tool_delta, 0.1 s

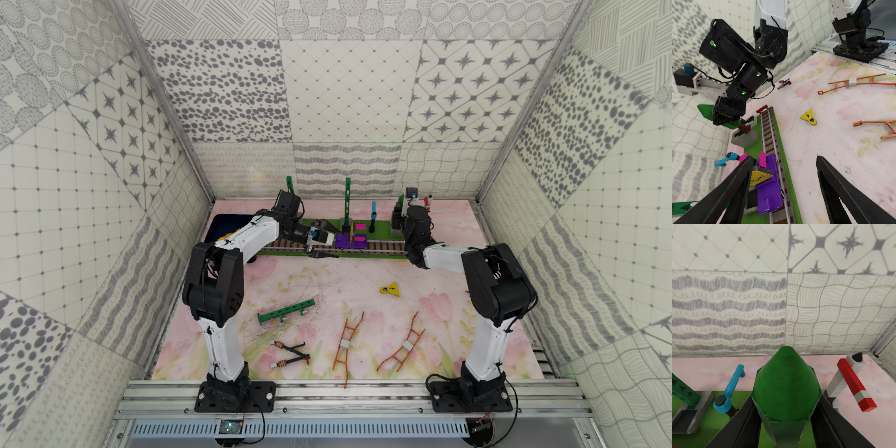R 233 698 671, 3 20 98, 100 -4 -2, 44. L 4 684 495, 93 35 -8, -26 50 -82, 66. Camera 878, 0 76 64, 100 0 0

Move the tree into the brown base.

R521504466499504503456 L492501505499501498501
